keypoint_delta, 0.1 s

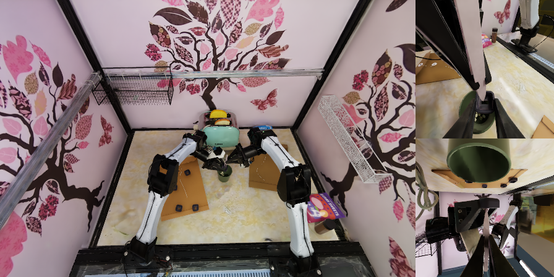R 98 722 476, -91 37 -20, 22 1 -98, 9. L 72 777 475, 85 40 -35, -38 -1 -92, 30. Camera 907, 0 76 65, 100 0 0

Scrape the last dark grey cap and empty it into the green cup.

R500503501502499491498499509 L498501501505498511496498491
